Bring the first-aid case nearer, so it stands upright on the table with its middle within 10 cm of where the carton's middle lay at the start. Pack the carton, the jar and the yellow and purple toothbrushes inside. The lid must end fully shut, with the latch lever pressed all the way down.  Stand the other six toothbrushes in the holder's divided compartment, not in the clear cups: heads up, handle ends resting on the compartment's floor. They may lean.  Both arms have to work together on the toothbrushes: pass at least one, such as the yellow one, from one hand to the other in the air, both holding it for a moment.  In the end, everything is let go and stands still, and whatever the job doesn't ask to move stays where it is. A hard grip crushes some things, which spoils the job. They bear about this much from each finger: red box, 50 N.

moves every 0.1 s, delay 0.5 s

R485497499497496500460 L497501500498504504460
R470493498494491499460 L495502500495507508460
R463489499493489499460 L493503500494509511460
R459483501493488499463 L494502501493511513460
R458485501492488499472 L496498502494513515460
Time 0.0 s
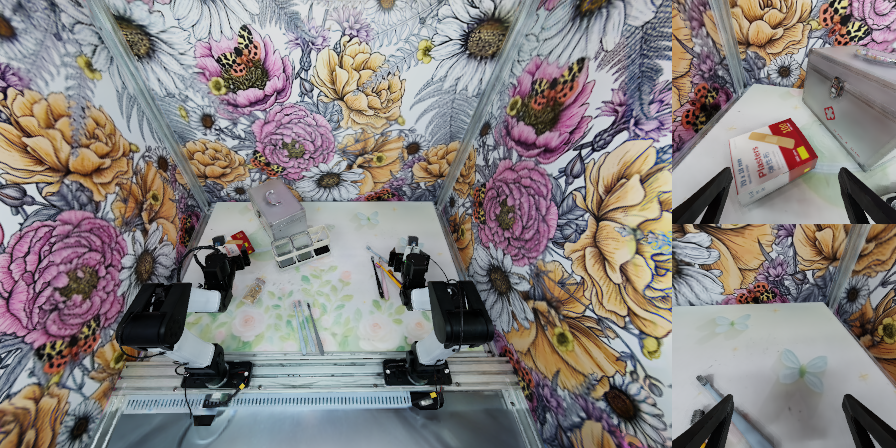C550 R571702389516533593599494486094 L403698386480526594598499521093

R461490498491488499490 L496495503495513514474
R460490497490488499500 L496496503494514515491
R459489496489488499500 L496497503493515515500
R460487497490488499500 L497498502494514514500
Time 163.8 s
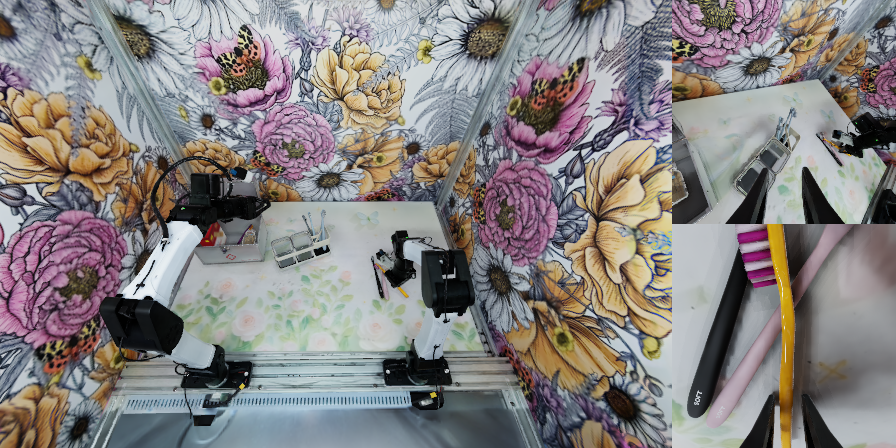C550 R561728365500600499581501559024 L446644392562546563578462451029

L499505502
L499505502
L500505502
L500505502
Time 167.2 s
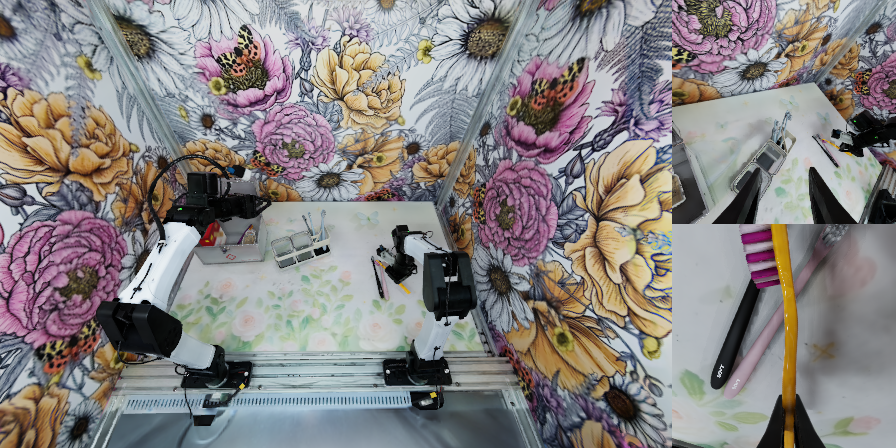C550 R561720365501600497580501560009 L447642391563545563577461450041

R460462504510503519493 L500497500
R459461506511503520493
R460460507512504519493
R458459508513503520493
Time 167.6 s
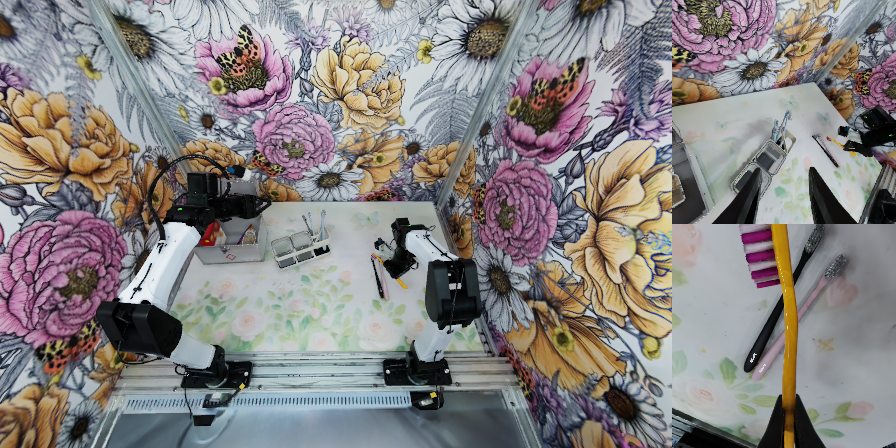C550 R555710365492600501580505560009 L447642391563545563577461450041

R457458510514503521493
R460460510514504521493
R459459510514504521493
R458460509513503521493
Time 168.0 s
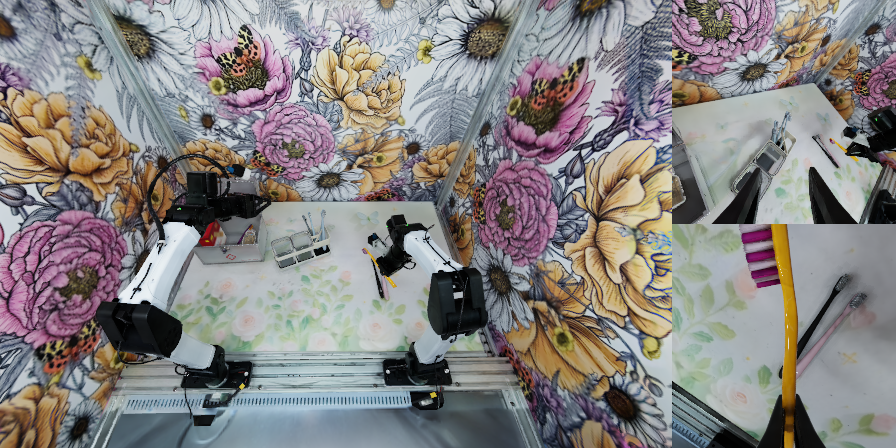C550 R543702363478597506579515560009 L447641391563544564577462450041

R459462508512503520493
R459461509513503521493
R459459509513503522493
R461458509514503522493
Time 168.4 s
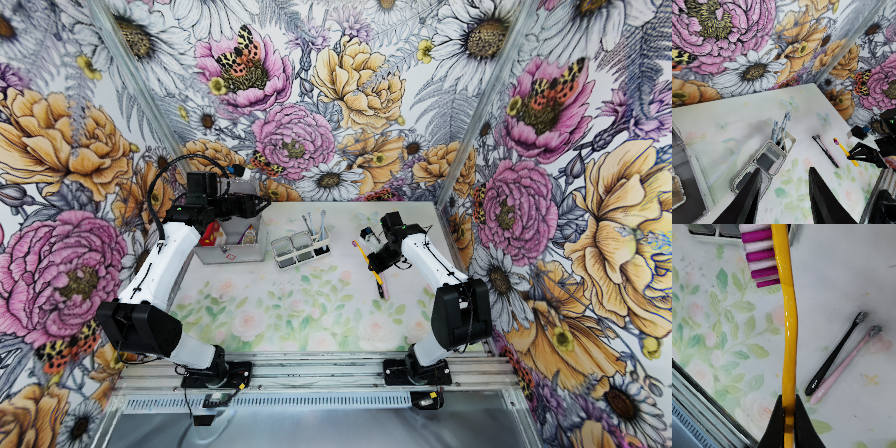C550 R532694364462592514577522560009 L447641391563544564577462450041

R459455510514503522493
R459454510515503523493
R460453511515503522493
R460452512515503523493
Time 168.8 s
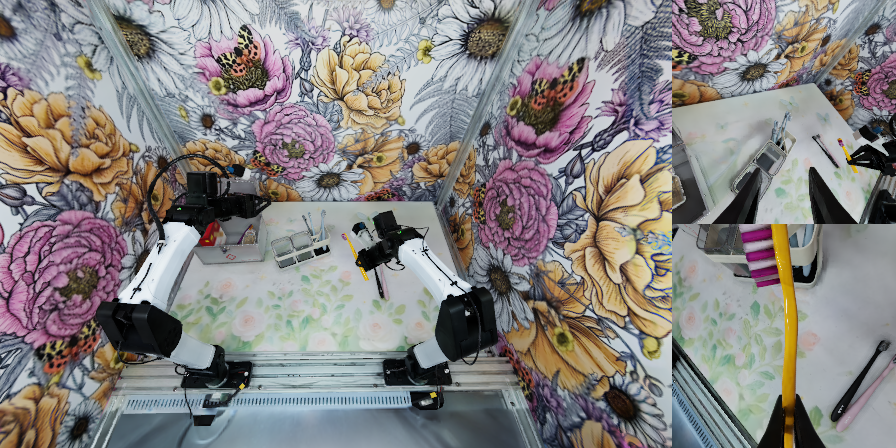C550 R520687364449583521574530560009 L447641391563544564577462450041

R459450514516503523493
R458449514516503523493
R457449516515503522493
R457450520515504520493
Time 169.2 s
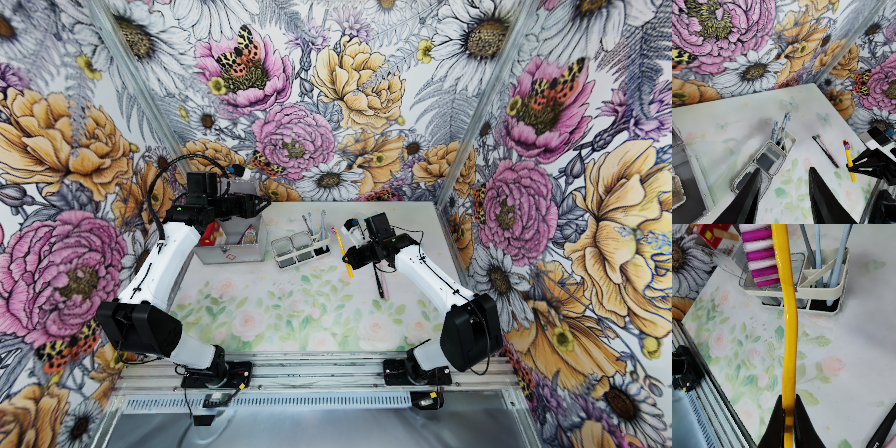C550 R508681364437573528570537561009 L447641391563544564577462450041

R457454524514505519493
R470460523512505515493
R470457528513505514493
R468454531513505514493
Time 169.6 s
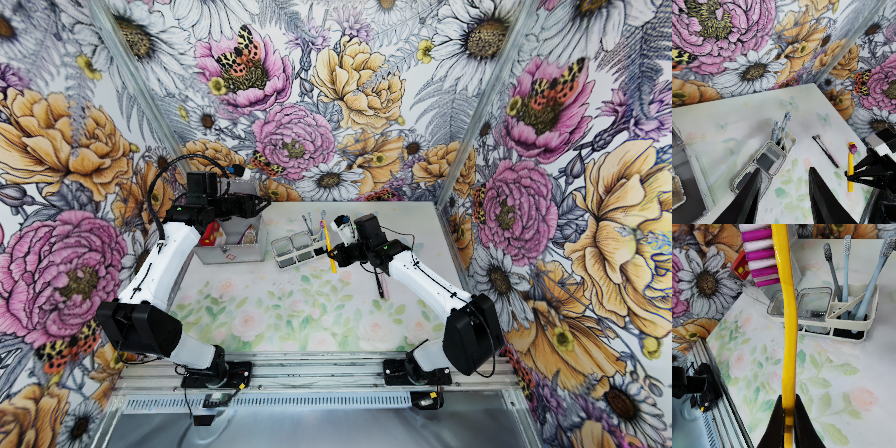C550 R495674364426559533564544563009 L447641391563544564577462450041

R460453534514504514493
R470460526512503512493
R472463527511504510493 L504503504
R471463530510504509493 L508506508
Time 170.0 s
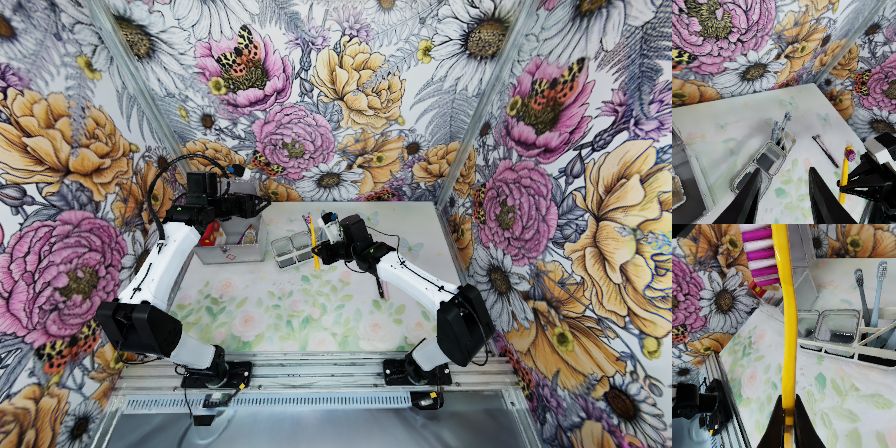C550 R483671367421551535560548564009 L447641391563544564577462450041

R463462536510503509493 L510508512
R473466528509503508493 L509507512
R476469526509503507493 L507507513
R479470524508503507493 L506505513502498501500
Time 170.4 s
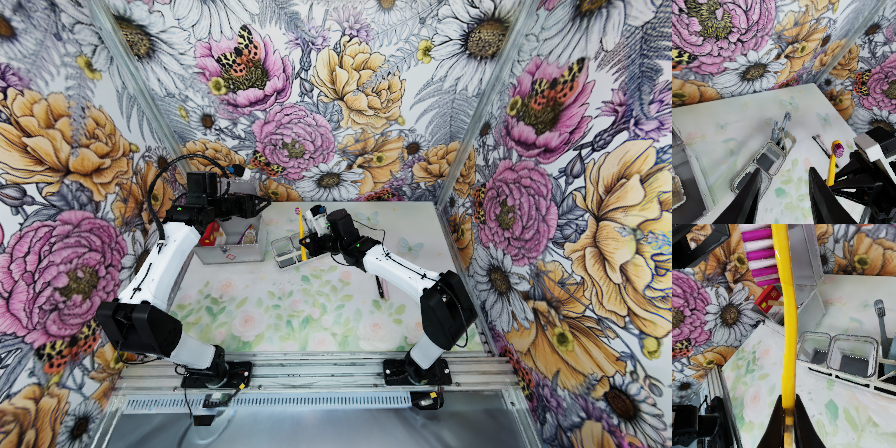C550 R473668373419545538558549565009 L447641391563544564577462450041

R476469526508502507493 L506504514503498501500
R479473523507502506493 L506505513502498501500
R483476519506502505493 L504505512502498501500
R488476516506503505493 L502503511502498501500
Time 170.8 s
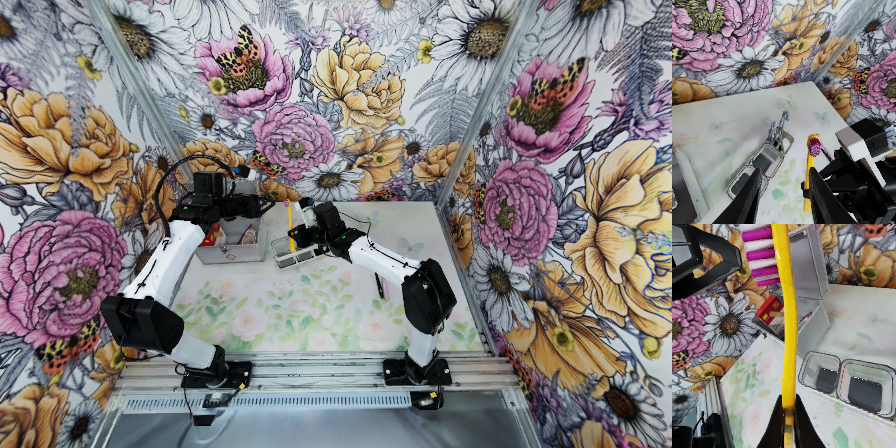C550 R464667380418543539557549566009 L450643392565545562576460449041

R493475512506503505493 L503504511502498501500
R497475509506502505493 L504504512502498501500
R499475508506502505493 L506504512502498501500
R499475508506502505493 L506504513502498501500
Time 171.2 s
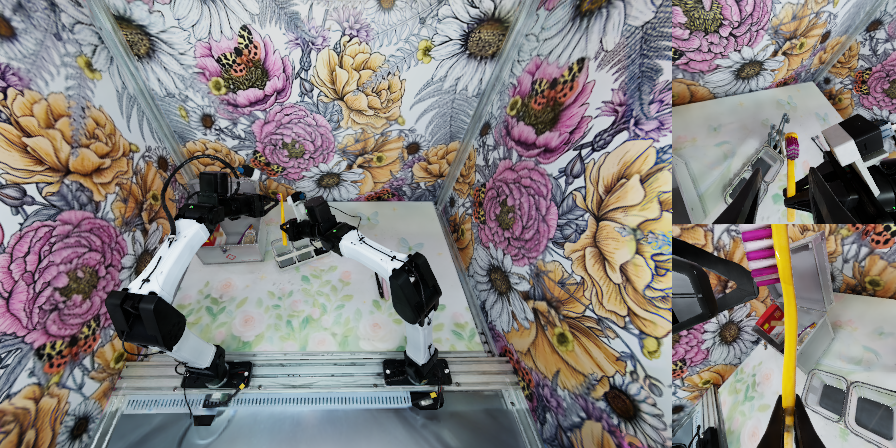C550 R456665386418541540557548567009 L452645395565545562576460449041

R499475508506502505493 L505504513502498501500
R499475508506502506493 L504503513503498501500
R499478507506502505493 L502502511503498501500
R499484506505502504493 L501501509503498501500
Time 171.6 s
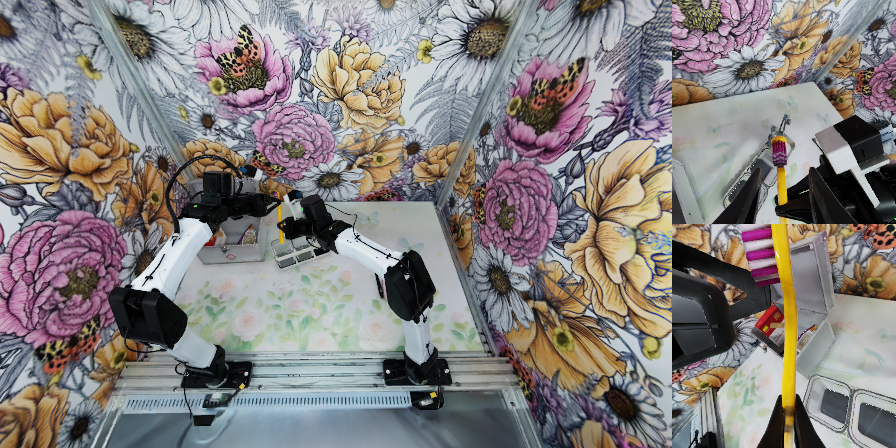C550 R454665387418541540557548566009 L453646396564545562576460449041

R500488504504501503493 L500500507
R500491503502501502493 L500501506
R501494501 L500501506
R501497500 L500501506
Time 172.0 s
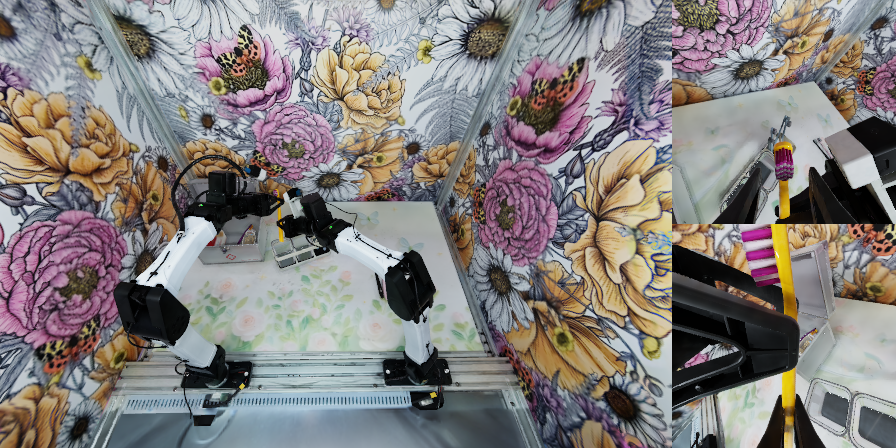C550 R454663388418539541557548567009 L455648398564545562577461449041

L500502505
L500502504
L500501502
hold
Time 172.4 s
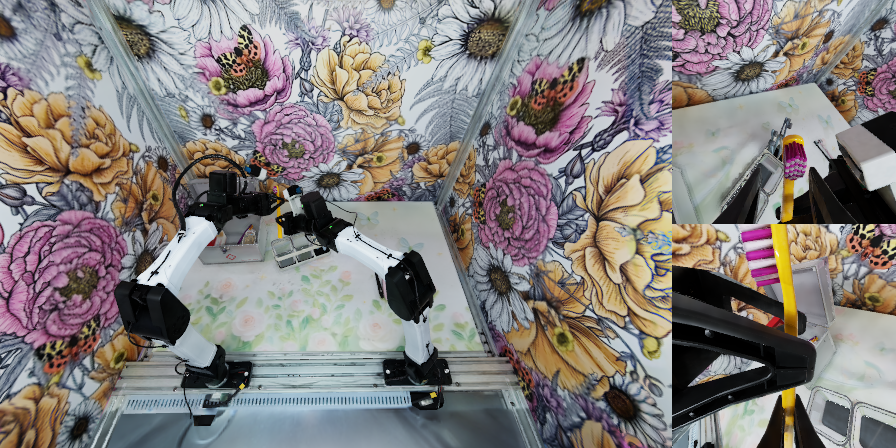C550 R453660389417536543556547568009 L455647399564545563577461449041

hold
hold
L500501499499500499460
L500501499499500499460
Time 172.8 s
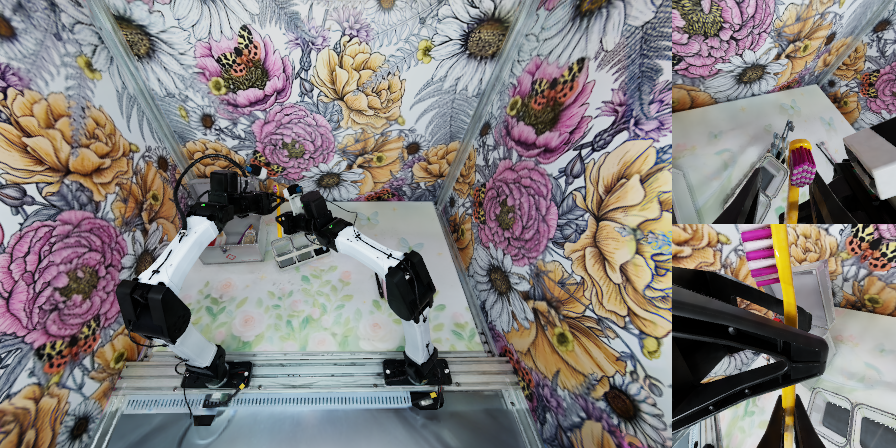C550 R453660389417536544556547568009 L455647400563544564578463449041

L500501499499500500480
L497502501499499500492
L497502500499499500492
L497502500499499500492
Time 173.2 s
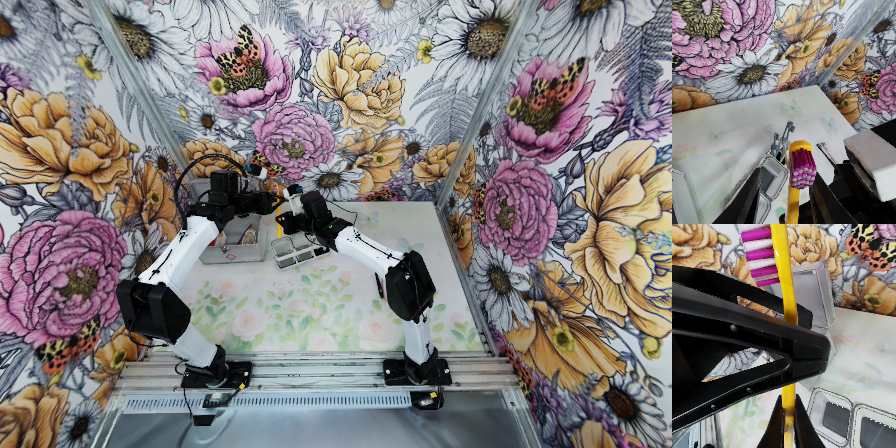C550 R453660389417536544556547568009 L455647400563544564578463450031

L497502500
L497502500
L498502500
L498502500
L498502500
L498502500
L498502500
L498502500
L498502500
L498502500
L498502500
L499502500
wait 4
R500498500501500500517
R500498500501500500517
R500498500501500500514
L506497498501503501492
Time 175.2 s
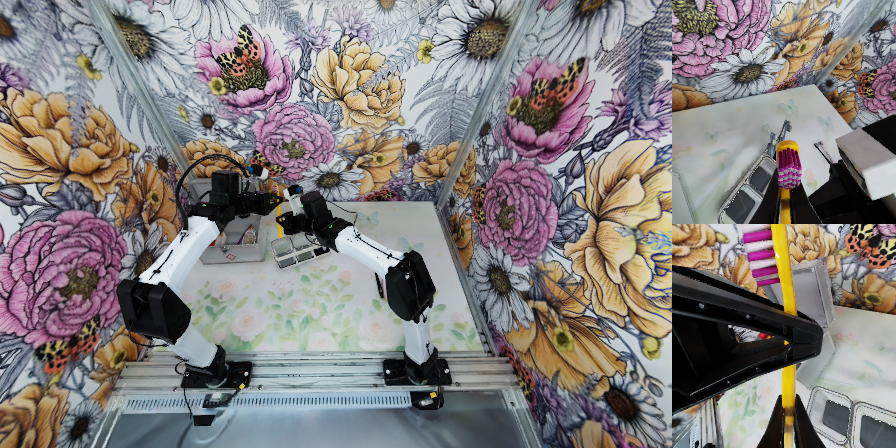C550 R453660389418536543556548567009 L456647400564544563577461449008

R499504502 L508496497502504500492
R499505502 L508496497502503500492
R512500495 L507495498502503500492
R524496488 L506495498502503500492
R526494486 L504495499502502500492
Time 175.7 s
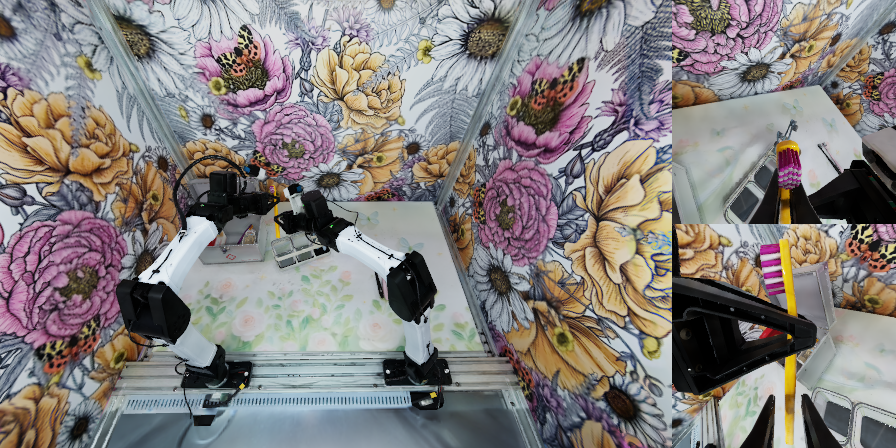C550 R454659389417535544556548568024 L454648401561545565579461452008

R531486485 L488499505502499504492
R534487485 L474502511502496507492
R536495483 L464505514502493510492
R538497482 L454509517501490512492
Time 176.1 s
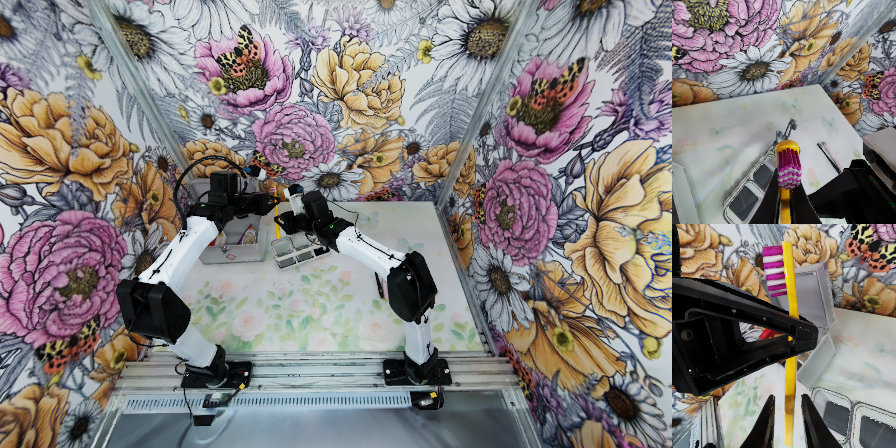C550 R455659388417536544556547568024 L454649400562546564579461452008

R538499482498497500500 L451512517501489513492
R538501481497497499500 L452512517500490514492
R538508483495498496500 L451512517500490514492
R539516485492499493500 L451511517500489515492
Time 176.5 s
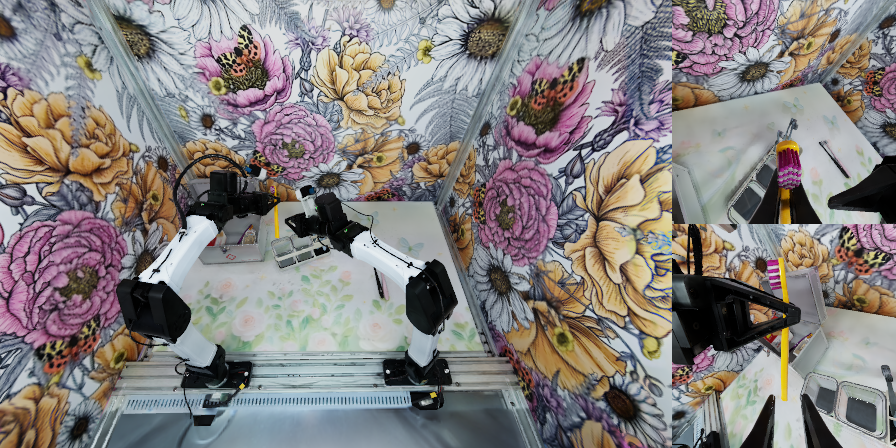C550 R465655383418535546557547567024 L452649401561546565579464451008

R538522487490499491500 L451512516500489514492
R534532491486500489500 L451512516500489514492
R530538493484501487500 L449512517501489515492
R526541494483501486500 L450511516501489514492
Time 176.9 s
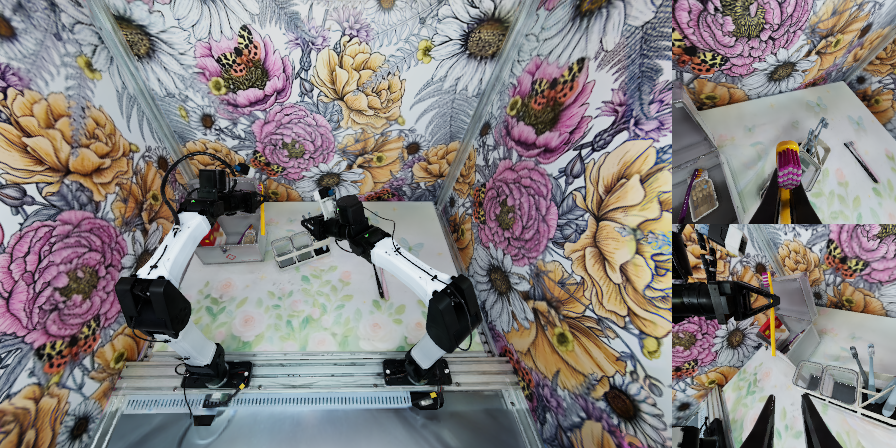C550 R479652379418533547558547567024 L439651406549552570587474458008

R525540495483502486500 L449510516501489515492
R525538498484502486500 L449509517501488515492
R523535500484503486500 L450508517501489514492
R526538503483504485500 L455517514500490513492
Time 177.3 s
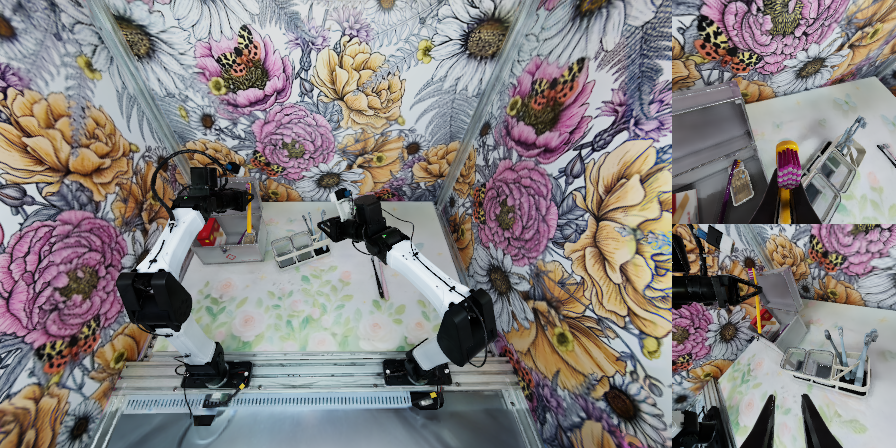C550 R490653378421539548562546564024 L428654410538556574592484465008

R529543504482505483500 L461525513499492513492
R525538502484504486500 L471523510499494510492
R526539501483504485500 L481532507498496508492
R528539501483505484500 L488539504497497506492
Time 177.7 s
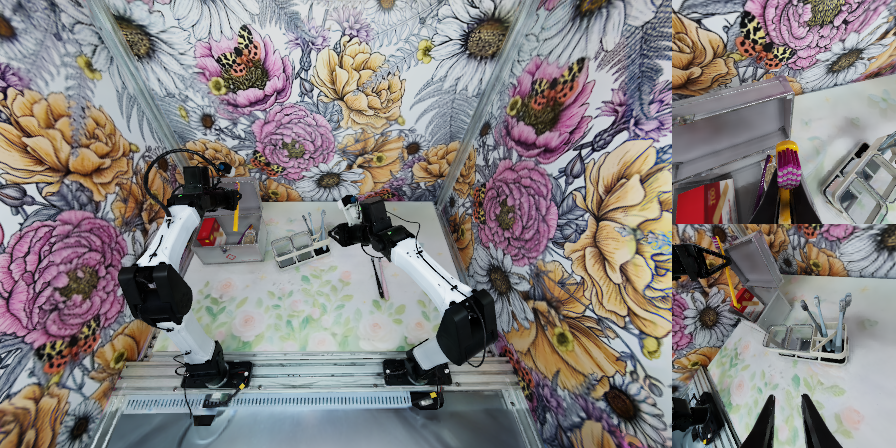C550 R499663377429554544569545556024 L415658415524560577596497473008

R524532501485504486500 L490534503497498504492
R527536500484505485500 L492535504497499504492
R529538499482505484500 L495535505498499504492
R525533499484504487500 L495531503498499503492
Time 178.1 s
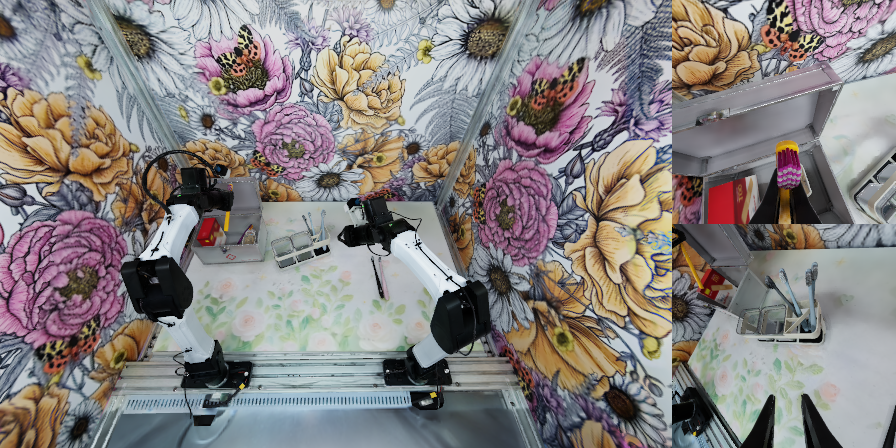C550 R507671379439569540578542547024 L405663418512562577597507479008

R528536499483505486500 L496535503497499503492
R531538498482505485500 L497535503497499504492
R526532498484504487500 L497530503498499504492
R528535498483505485500 L499531501497500504492
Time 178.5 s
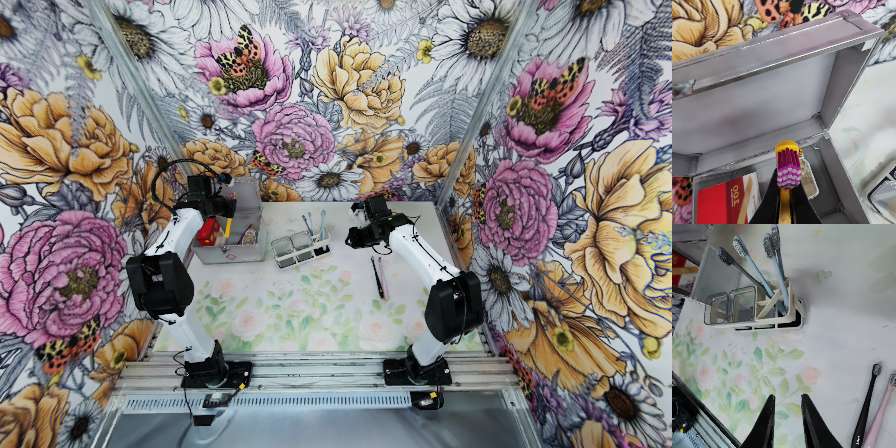C550 R515681381452581534586535538024 L404674419510566574597510478008

R530537496482505484500 L500531501497500504492
R526531496484504486500 L499526501498500504492
R528533495483505486500 L499529500497500504492
R528531494483505486500 L499528500497500504492
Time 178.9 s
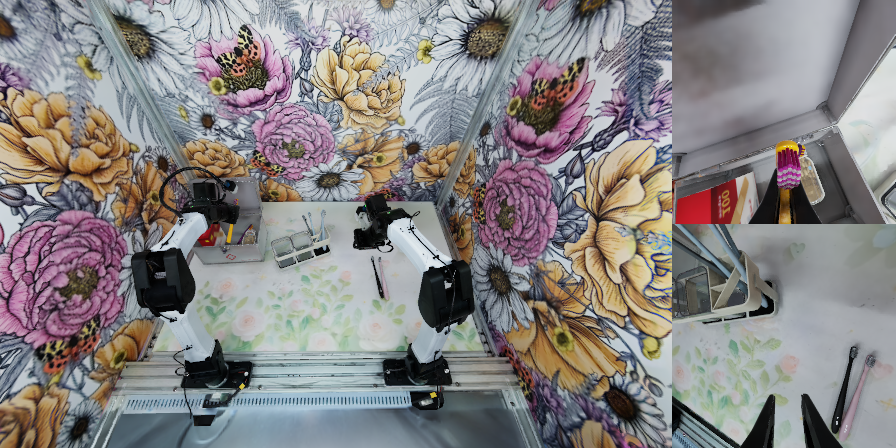C550 R523689383465590526591528529024 L403684419509569572597511477008

R526530495484505487500 L499527500497500504492
R520524493486504490500 L498522499497499503492
R518522491487503491500 L498519499498499503492
R516518491487503492500 L497517499498499503492
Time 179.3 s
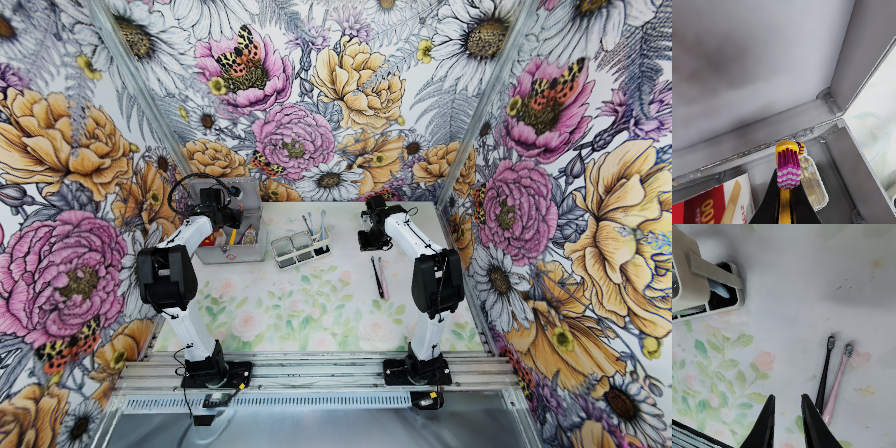C550 R530698385478596517596518523024 L405691419509571570596513474008

R516518492488503492500 L498518498498499503492
R515519492488503493500 L498519498497499502492
R514518490488503494500 L498518497497498502492
R512516491488503494500 L497517498497498502492
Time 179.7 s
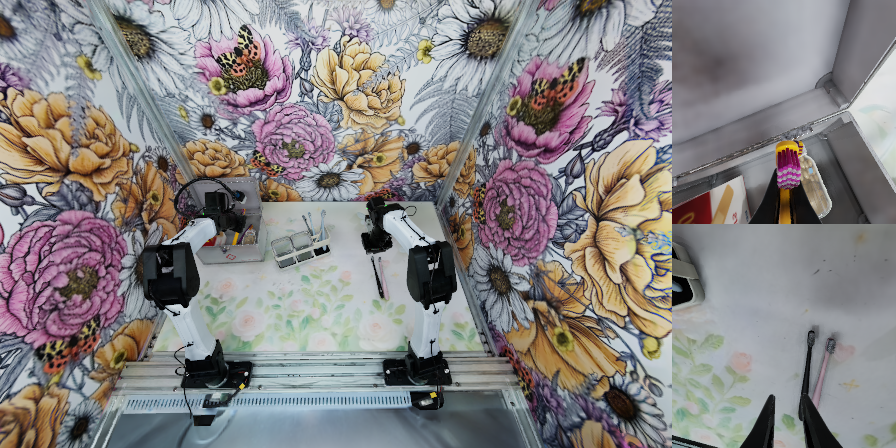C550 R536704386488599509598510518024 L405697420508573568595515473008

R511515491489503494500 L498516498498498502492
R511514490489503494500 L498516497497499502492
R511514489489503495500 L497515497497499502492
R509512489490503496500 L497513497498498502492
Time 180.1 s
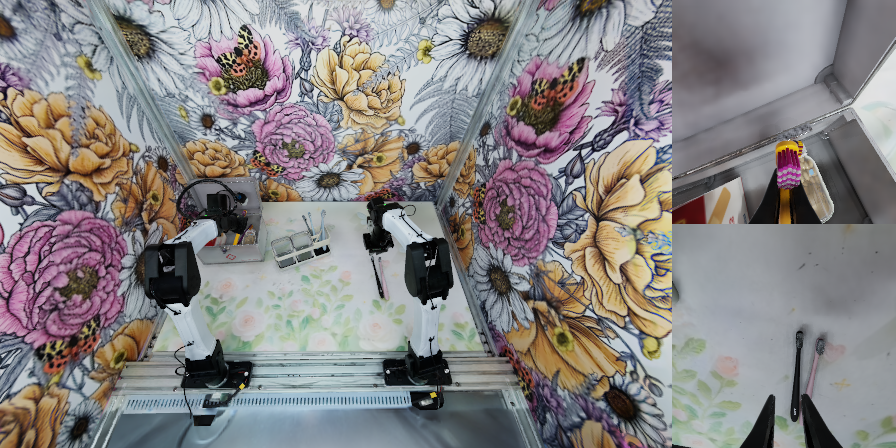C550 R539707387494600506599505515024 L406699420508573568595516472008

R507510489491503497500 L497511497498498502492
R505509489491502498500 L497510497
R504509489491502498500 L497510497
R504509489491502498500 L496509497
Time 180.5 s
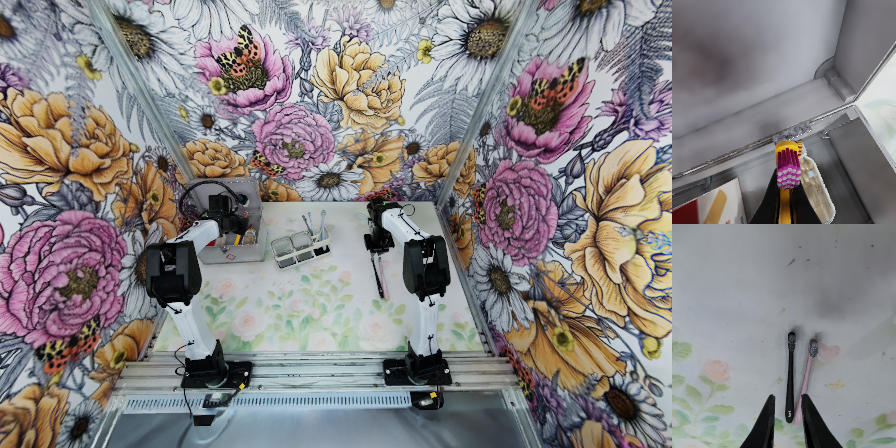C550 R541709387497600503599502515024 L406701420508574567594516471008

R504509489491502498500 L497509498
R504508489492502498500 L498506499
R503504491494502499500 L499503499
R502500495497501499500
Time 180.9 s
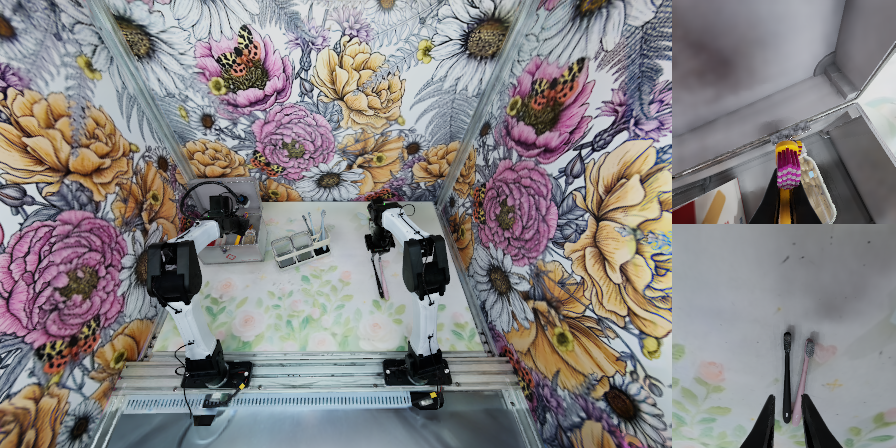C550 R542710387499600502599501514024 L406702420507574567594517471008

R501499498
hold
hold
hold
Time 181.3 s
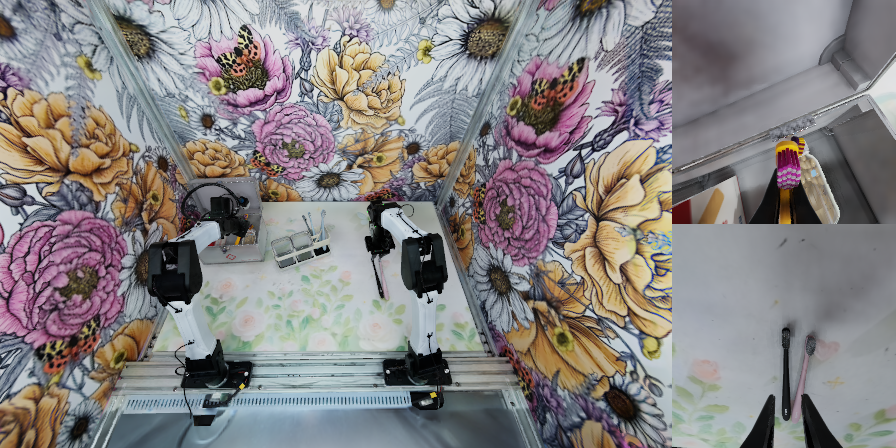C550 R543712386500600496599501513024 L405704419505575566594518472008

hold
R498516500501500500495 L500499500500500499522
R496530499501499500495 L500498500500500499522
R496540499 L500485493500500499517
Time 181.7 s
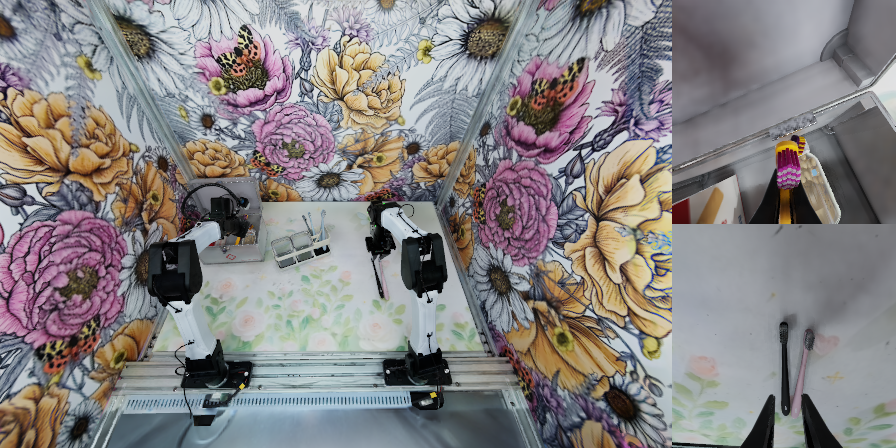C550 R543712385501600494599500512024 L405705419505575566594518472008

R497541500 L499472486
R497530504 L499470484
R497523505 L498458480
R497518505 L499454478
R497516502 L499463479
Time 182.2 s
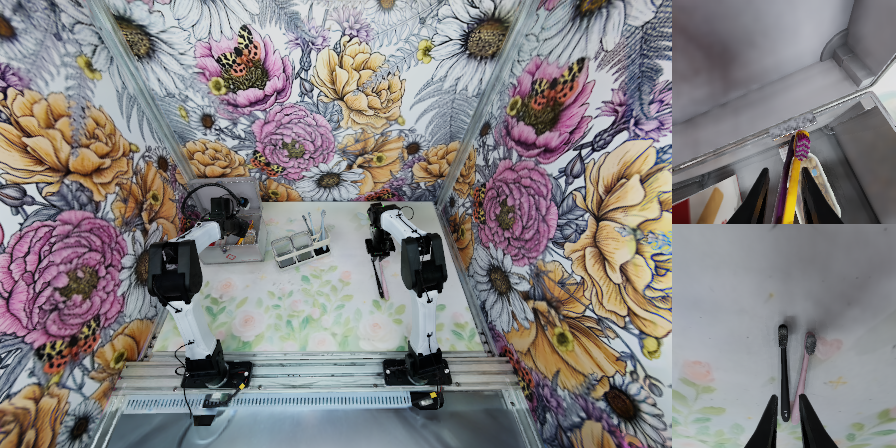C550 R543716384501600494599500512020 L405705419505575566594518472029

R498512500 L498461478501498495500
R498508499 L496457478502496491500
R498506498 L496463482502495491500
R498505497 L495468487503492487500
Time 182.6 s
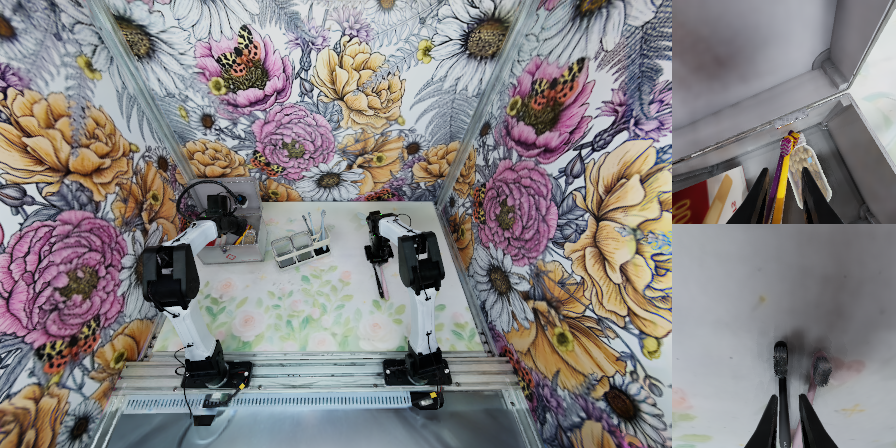C550 R543724384501600493599500512020 L405699417505575566594518472029

R498505497 L497474492504490482500
R498503497 L498478495505488478500
R498502498 L498478495506487476500
R498502499 L499476497508487476500
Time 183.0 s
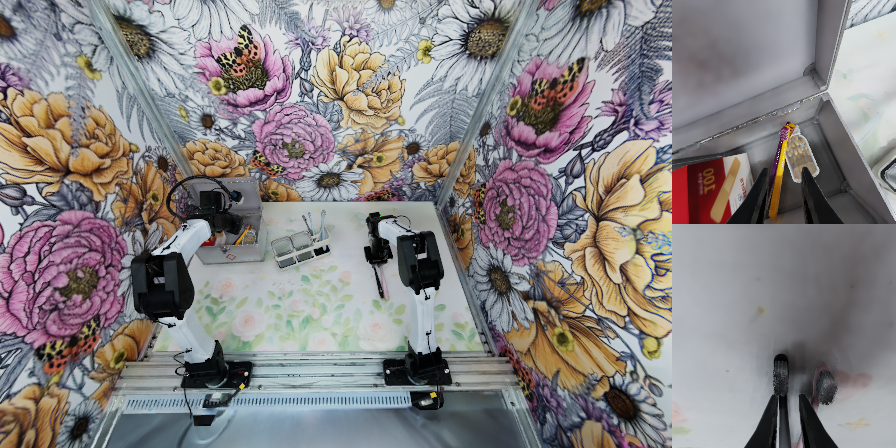C550 R543727385501600495599500512020 L406690411506575566595516473029

R498502498 L499474500509486476500
R498502498 L499472501510486476500
R498502498 L498471502511486475500
R498502498 L497471503511486475500
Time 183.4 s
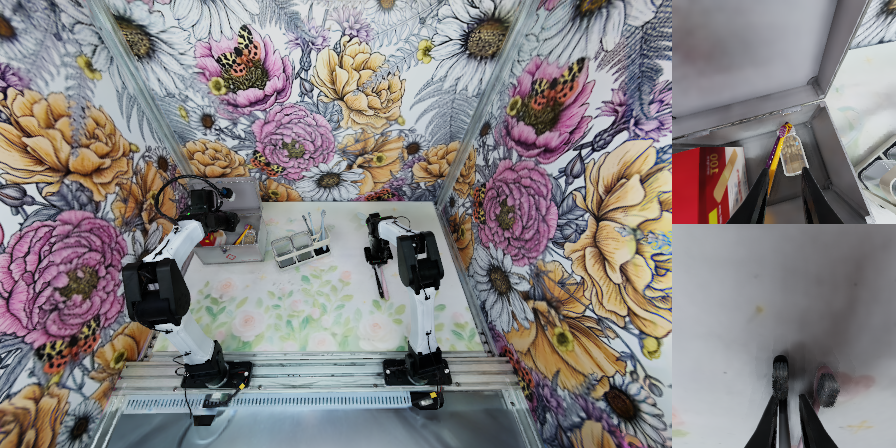C550 R543728384501600495599500512020 L405683408511571569599501484029

R498502498 L497470504511485475500
R498502498 L497470506511485476500
R499502498 L497469506511486476500
R498502498 L496469507512486476500
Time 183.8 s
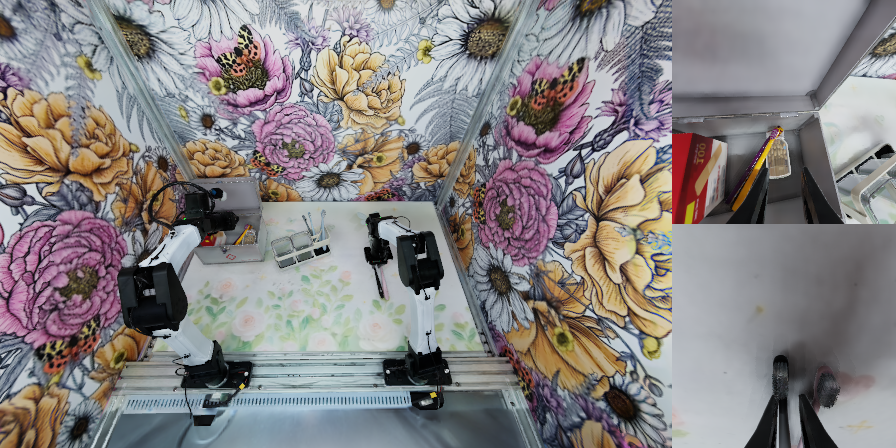C550 R543728384501600495599500512020 L405681408515566573598483495029

R498502498 L495468507512485476500
R499502498 L495468508512485476500
R499502498 L494467509512485476500
R499502497 L494467510512485477500
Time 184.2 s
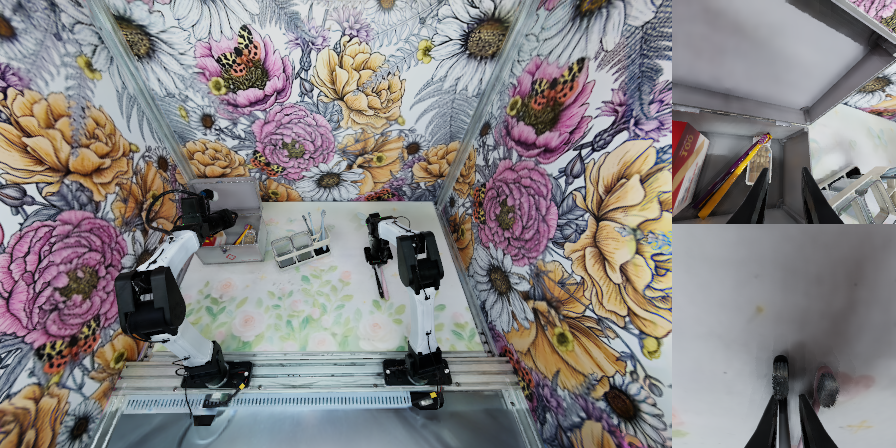C550 R543728384501600495599500512020 L405678409518557581590458509029

R499502497 L494467510511485477500
R499502497 L495468511511485477500
R498502498 L494469511511484477500
R499502498 L495472512511484477500
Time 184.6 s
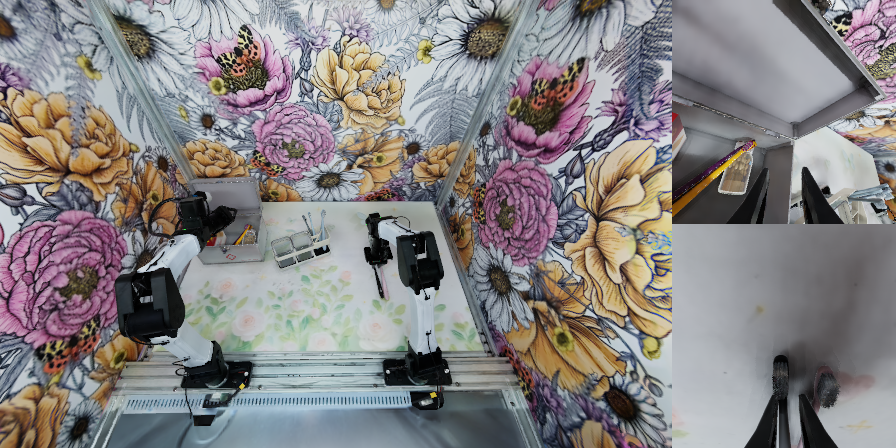C550 R543728384501600495599499512020 L405675410518548586579441517029

R498502498 L495475513510484477500
R498502498 L494477514510484477500
R499502498 L493480515509484476500
R499502498 L493484515508485477500
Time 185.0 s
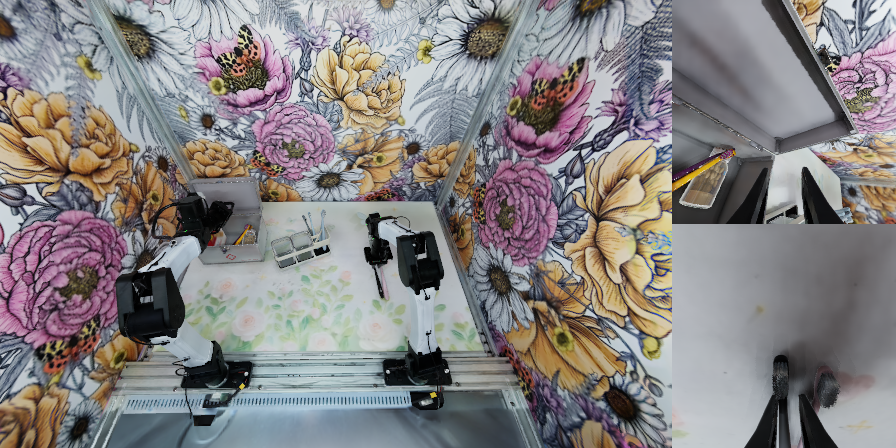C550 R543728384501600495599499512020 L403670414514537592558421523029

R499502498 L492485514507486480500
R499502498 L492483513507487483500
R499502498 L493482510506491489500
R499502498 L493479510507492490500
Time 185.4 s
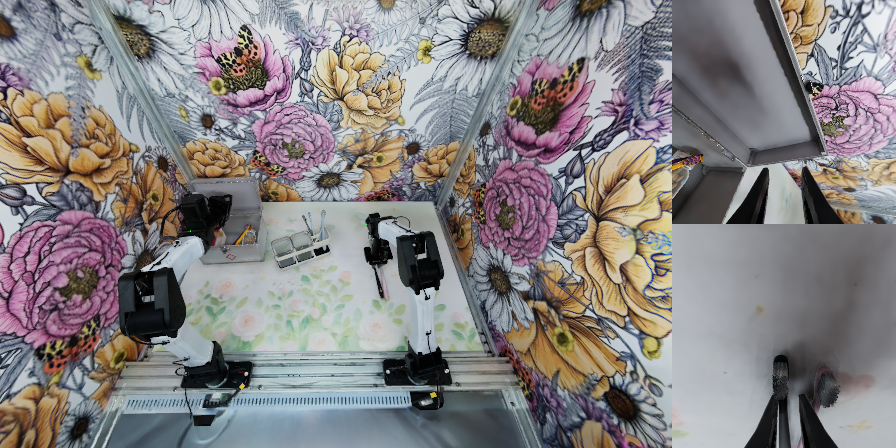C550 R543728384501600495599499512020 L403664417509528596539411522029

R499502498 L494479510507492490500
R499502498 L495480511507491488500
R499502498 L496482511507491489500
R499502498 L495484508506493493500
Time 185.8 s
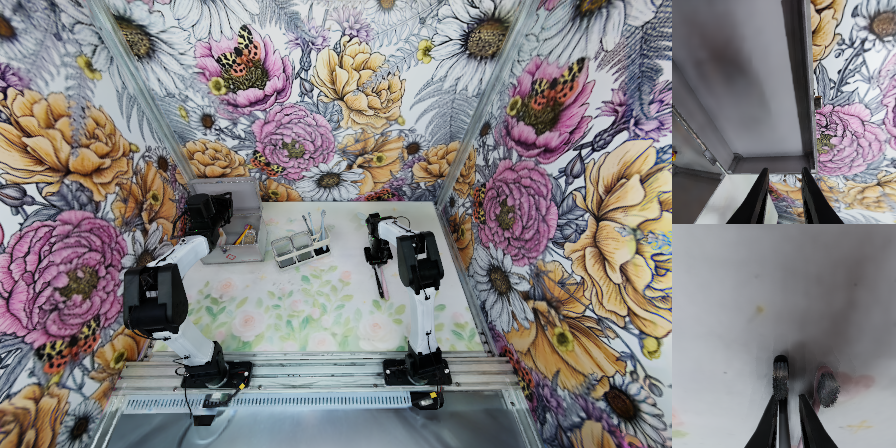C550 R543728384501600495599499512020 L403664420502523597517404523029

R499502498 L494485506505495496500
R499502498 L494485504504497498500
R499502498 L495486504504498499500
R499502498 L496487504504498500500
